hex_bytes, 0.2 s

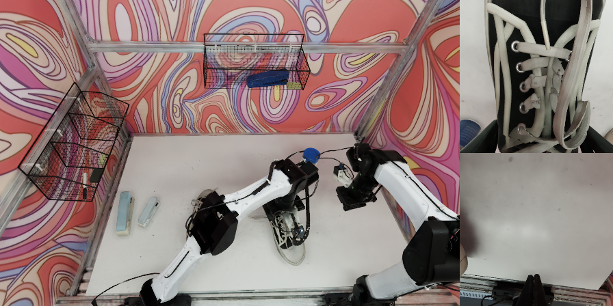R 389 737 399, 0 100 -1, 98 1 18, 0. L 178 783 401, 4 100 5, -94 5 -33, 78. Camera 884, 0 76 65, 100 0 0

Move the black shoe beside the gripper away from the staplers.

800800800800800800FFF8447B38B47C58198679AD
